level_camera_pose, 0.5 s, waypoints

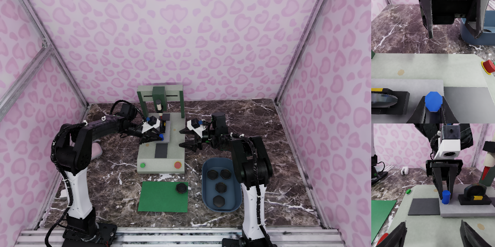R -43 769 527, -99 13 2, 2 1 100, 67. L -150 802 560, 87 49 -1, -1 0 -100, 19. Camera 898, -3 78 62, 100 3 0
R489692382401513502502501600067 L462700390587549499499500400019

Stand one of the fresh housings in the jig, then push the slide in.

R489693382401513502502502600068 L462700392588548498499498400014
